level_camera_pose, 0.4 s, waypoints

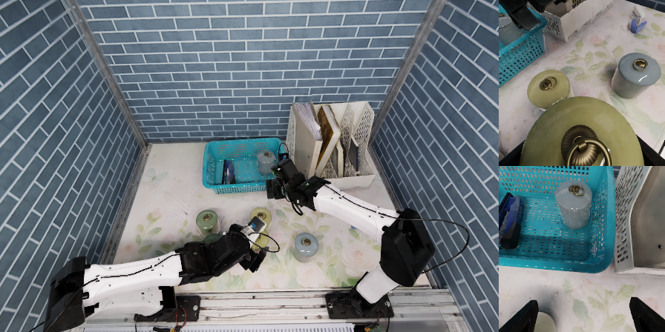R 109 721 496, -9 74 67, 99 -3 17, 89. L 6 728 288, 57 60 57, 69 3 -72, 81. Camera 883, -1 78 63, 100 2 0
R527680374491574567599497517089 L501682322557560557569503428081

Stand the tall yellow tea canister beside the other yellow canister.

R523679391497566575600499504090 L506687321557552563574500433066
